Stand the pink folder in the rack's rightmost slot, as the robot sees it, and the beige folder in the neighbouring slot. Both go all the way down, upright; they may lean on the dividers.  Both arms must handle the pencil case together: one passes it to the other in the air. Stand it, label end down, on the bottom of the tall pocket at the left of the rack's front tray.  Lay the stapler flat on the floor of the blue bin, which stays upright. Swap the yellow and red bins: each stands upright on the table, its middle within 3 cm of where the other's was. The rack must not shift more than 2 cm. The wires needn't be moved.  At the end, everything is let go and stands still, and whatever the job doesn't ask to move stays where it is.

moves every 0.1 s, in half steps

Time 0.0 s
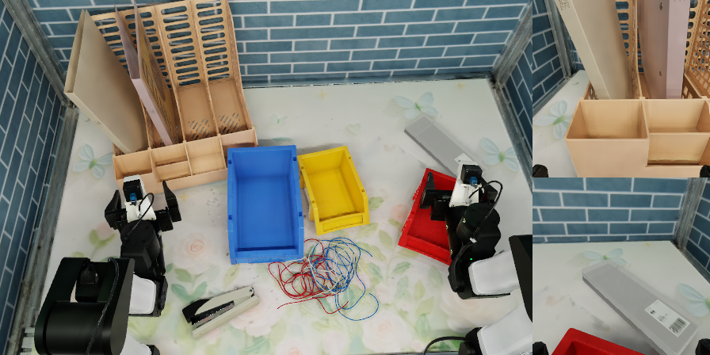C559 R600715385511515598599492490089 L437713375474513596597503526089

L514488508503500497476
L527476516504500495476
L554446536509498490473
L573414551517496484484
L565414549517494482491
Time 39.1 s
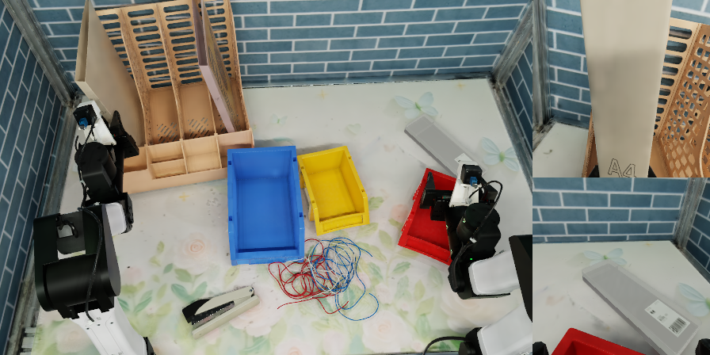C559 R600715385511515598599492490089 L420697410484504599597483517020

hold
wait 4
L501494498501500502490
L501486498
L504468495504500509490
L508448494506498514490
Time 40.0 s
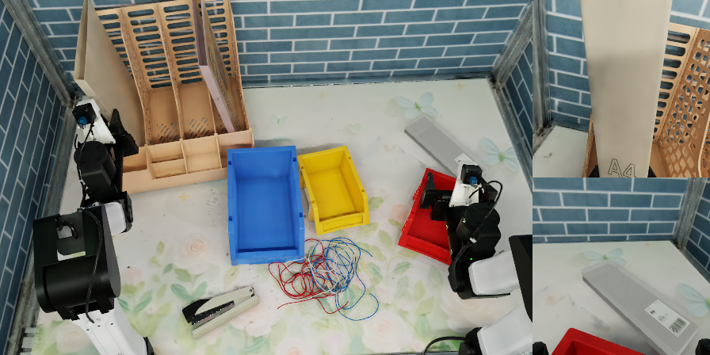C559 R600715385511515598599492490089 L420694410484502599597484516020

L512432493507496521490
L515424492503494526490
L518418488503492526490
L514412485503490526490
L509406475507490521490
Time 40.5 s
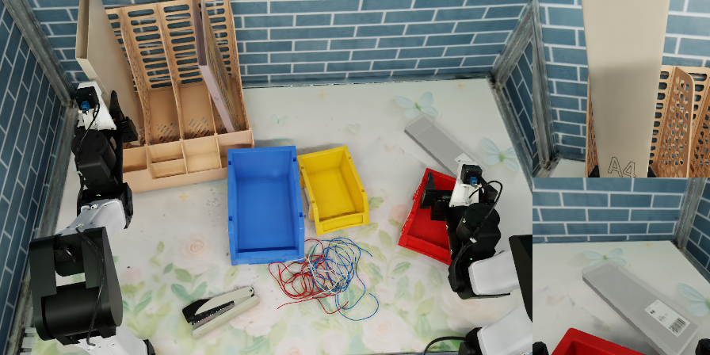C559 R600715385511515598599492490089 L424676408483493598599495516020

L504404470508490517490
L504398455511492513490
L507394444514494510490
L510390432514496508490
L514388427515496506490
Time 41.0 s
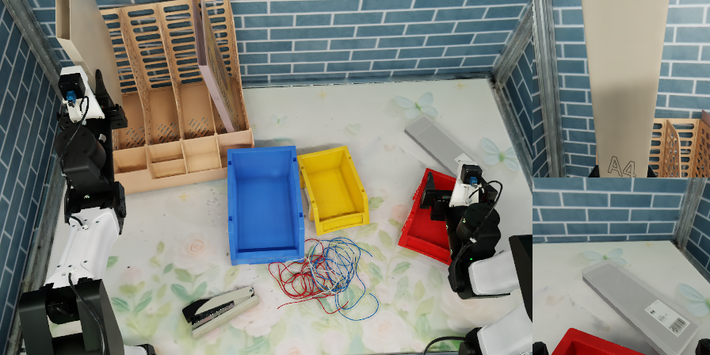C559 R600715385511515598599492490089 L426651397482477596598499518020

L523390425513496506490
L530398427509496505490
L561434450
L585468471495496503490
L610524514485494502490
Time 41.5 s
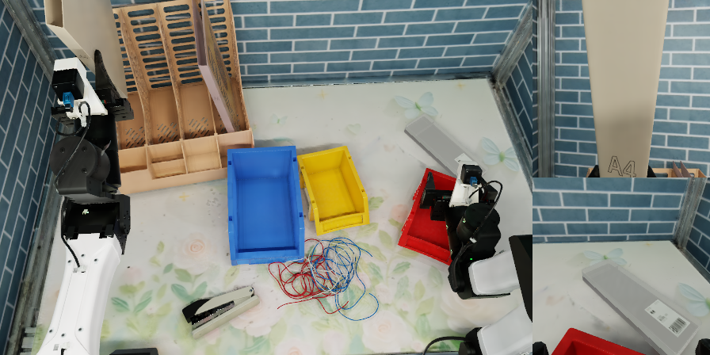C559 R600715385511515598599492490089 L440625382486462591599498515020

L618564545479490502490
L614584567477486502490
L607588577480482505490
L576570562486480505490
L550544543495482505490
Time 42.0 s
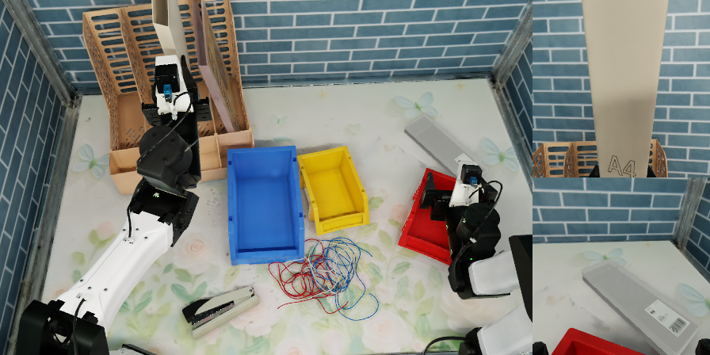C559 R600715385511515598599492490089 L467639392487472595599501513020

L515514521499484502490
L497498510504488501490
L492500506502490501490
L497510510497494503490
L501520513495496505490
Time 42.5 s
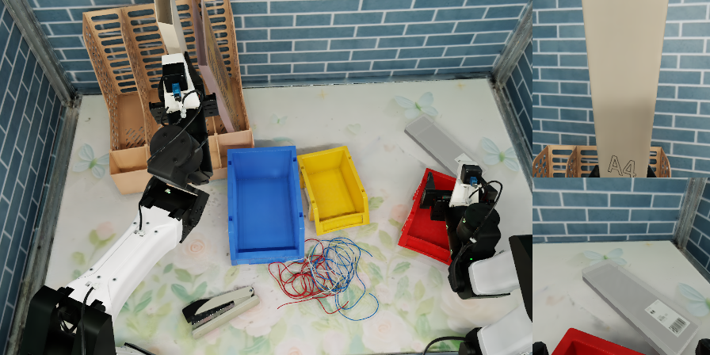C559 R600715385511515598599492490089 L467637392482469593598499519020

L504522516492496506490
L505522514492498506490
L505520514493498504490
L504514507
L503508505
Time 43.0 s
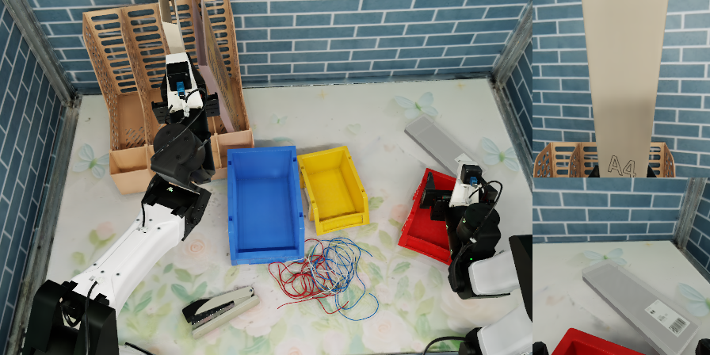C559 R600715385511515598599492490089 L467639394481470594598501521020

L501506502
L502504501
L502504501
hold
hold
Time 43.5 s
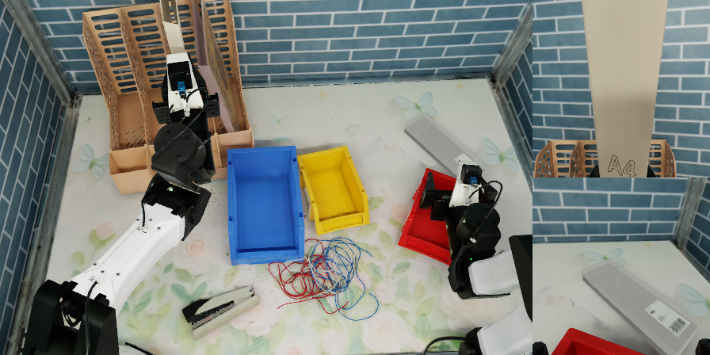C559 R600715385511515598599492490089 L467640394481471594598502521020

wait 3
L499516510
L498532522
L494570546502502501490
L491602564
L486626558500502500490
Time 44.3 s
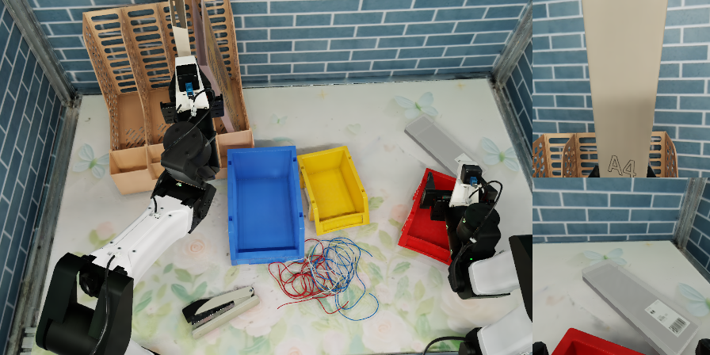C559 R600715385511515598599492490089 L468651402481473594598504521020

L486632544
L489610524499504496490
L488586515502504492490
L483564516499502489490
L482558520492502490490
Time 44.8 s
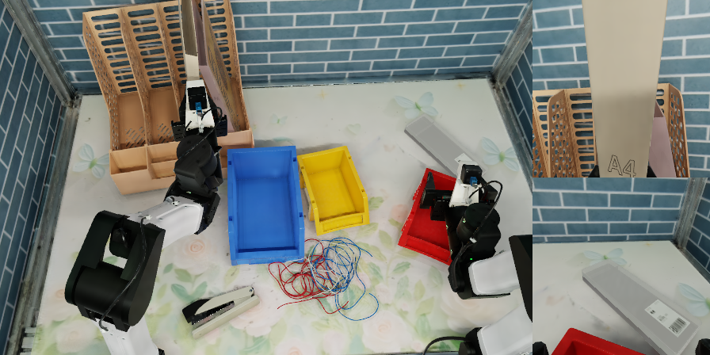C559 R600715385511515598599492490089 L467674409481481596598506520020

L481560530482502489490
L482560536474502489490
L484568541470500490490
L485576539472500490490
L487588532475500491490
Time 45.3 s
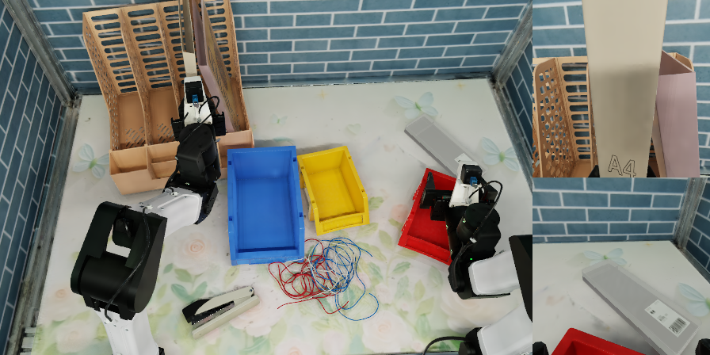C559 R600715385511515598599492490089 L465684416481496598598504519020

L487598523477500494490
L488584515485500494490
L487564509493500494490
L487538503
L488524499
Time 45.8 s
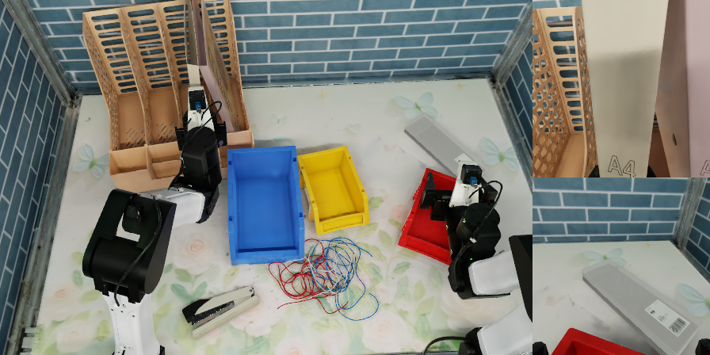C559 R600715385511515598599492490089 L465698418481505598598505519020

L488516497
L489514495
L489514495
L487514494
L489514495
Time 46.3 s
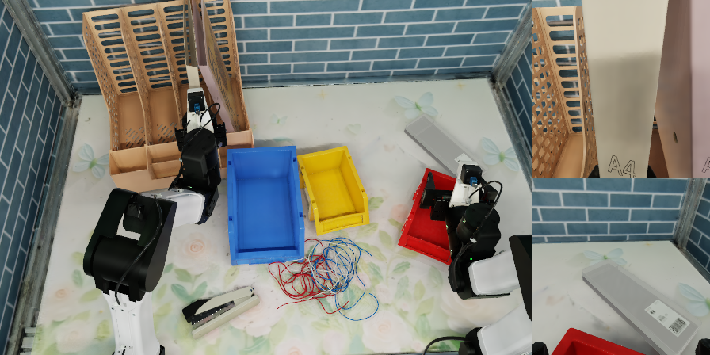C559 R600715385511515598599492490089 L465698418482504598598503518020

L490512497
L494510498
L496508499
L498508499
L498508499
L498508499
L498508499
L498508499
L498506499
L498506499
L500508500
L500508500
L500506500
L500506500498500501531
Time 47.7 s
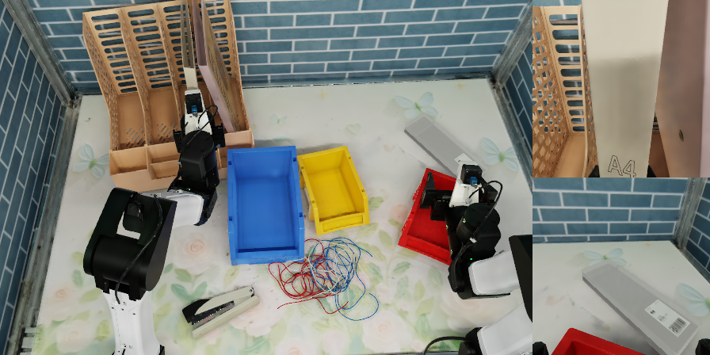C559 R600715385511515598599492490089 L464699418482503598598502518023

L500506500498500501531
L500506500498500501525
L501506498
L501506498
L501506498
R505494505492496498500 L504504478
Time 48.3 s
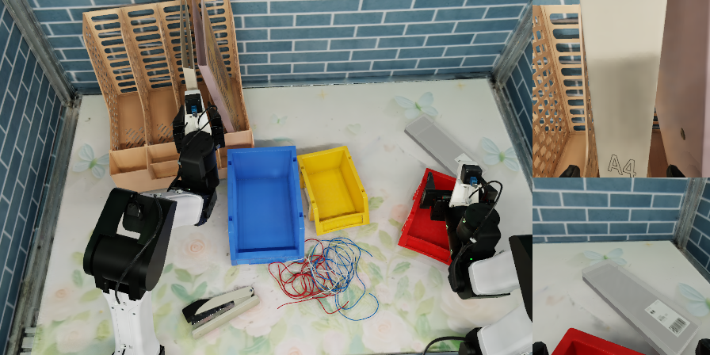C559 R601715385511516598599492490089 L464699418481504598598502518050

R508488510485492496500 L510502457
R518472524469482492500 L520490412499500498500
R520462532453472489500 L530456377504500493500
R522474533433462486500 L548406364501506475511
R514502525417456485500 L552384369492508461511
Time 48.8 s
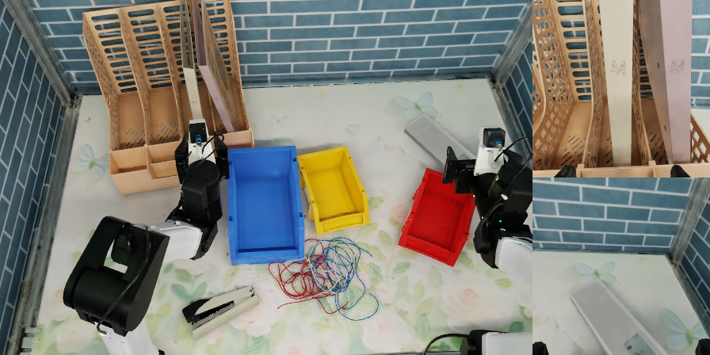C559 R609699394505527596599485499089 L468699398484511598599501516058

R507538512405452484500 L552380379476510446514
R503558503400450487500 L552406379459514439508
R503596497400450487500 L558432381442516439512
R505618489402450488500 L561446376434520438508
R507638483406452489500 L564454366430522437512
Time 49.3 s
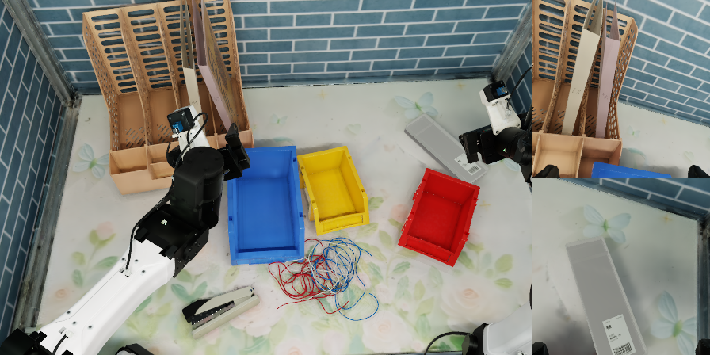C559 R615704404490569571593482531089 L481670377503528596593463507077

R511638484410452490500 L560456359430524437508
R514626485416454489500 L556452356432524438510
R516614486422456489500 L555444353434522438506
R513590477434464490500 L543456373443518449500
R509568467446470493500 L531468394453514458500
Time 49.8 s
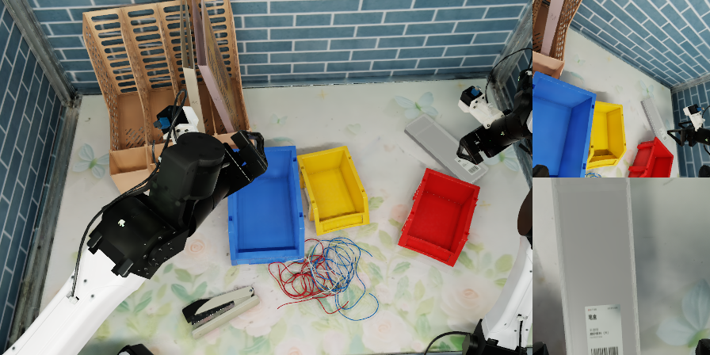C559 R620726410484593533582494557089 L493653355533549581573433511088

R501540457459480497500 L513500431465508476500
R497520458473488499500 L506510456477504487500
R494512463481492501500 L502504471487504494500
R494510469485494502500 L501494480495504496500
R494508476487496503500 L502488484
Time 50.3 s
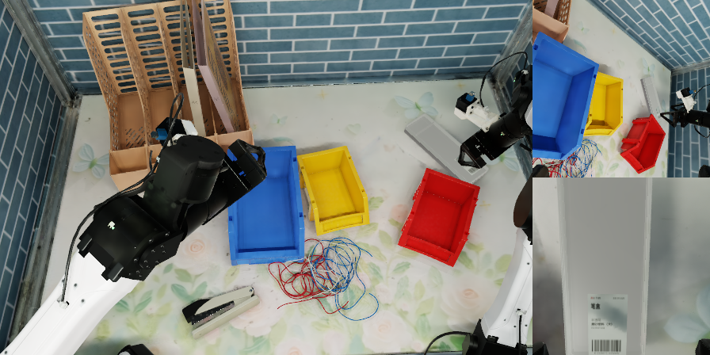C559 R621728408484596523578498563089 L494656350537557574569430519088

R494508478489496503500 L502484486
R494506484491498502500 L501484488
R497506489493498502500 L500488492
R499506496 L499494496
R501504498 L499494496
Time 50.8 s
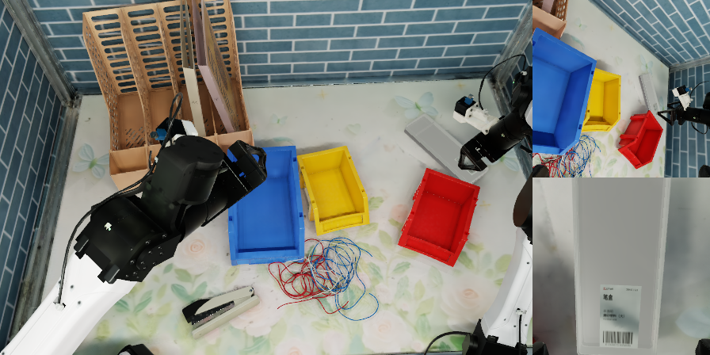C559 R620729406483597519577501564089 L494655349538557573569430518088

R500504500 L499494498
L499494498
L496496499
L498496499
hold
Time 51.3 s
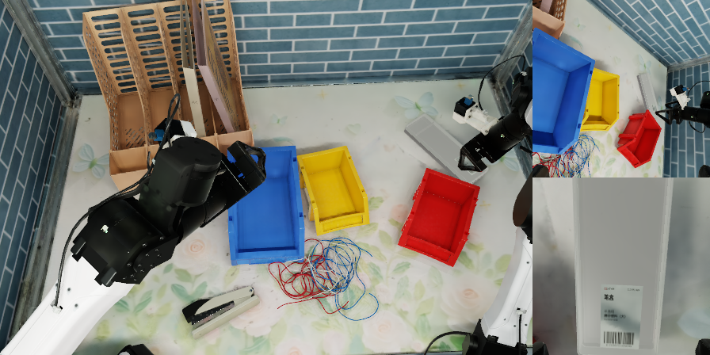C559 R620729405483597518577502564089 L494654348539556573569429517088

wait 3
R492512508500504500500
R485524517
R476546529500508500500
R467564539500512500500
R464562540502510499500
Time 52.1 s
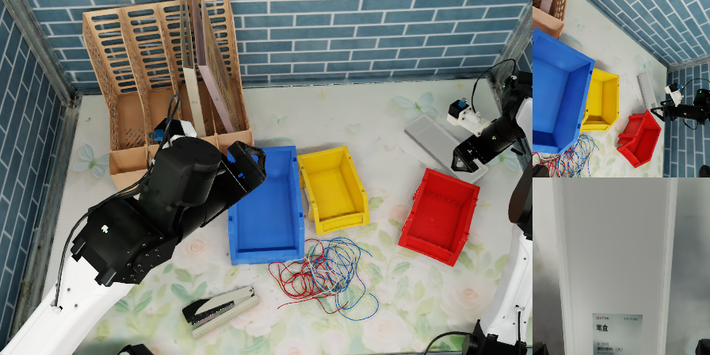C559 R618736409482597518578503562089 L494654348539556573569429517088

R470554535502508499500
R483534524503506497500
R492522514501506496500
R496512507501506498500
R495506505
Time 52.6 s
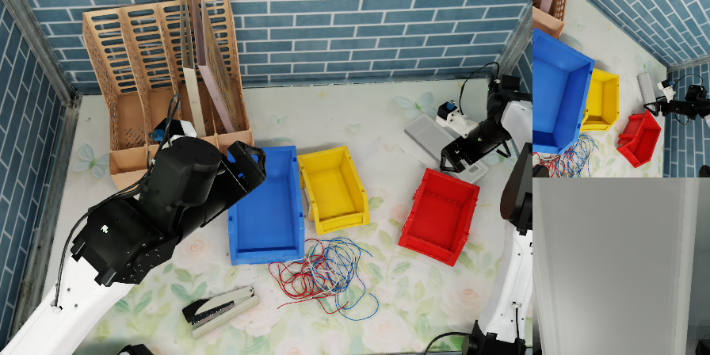C559 R615742412483597519579502561089 L494654348539556573569429517088

R495506503
R493506502
R493506502501502498460
R494506500501502498460
R494506500499502498460
